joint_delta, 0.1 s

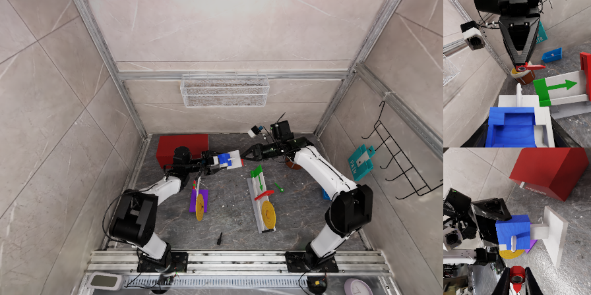R joints 21 98 90 -42 -51 13, 355 -36 272, 10 87 -49, 49 -47 -74, 17. L joints -15 92 49 34 60 40, 355 59 241, 25 -96 -7, -84 -18 -51, 56. Camera -116 60 901, 64 0 -77, 0 -100 0

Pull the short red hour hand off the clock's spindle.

R498499505498493493483 L501502500497506499460
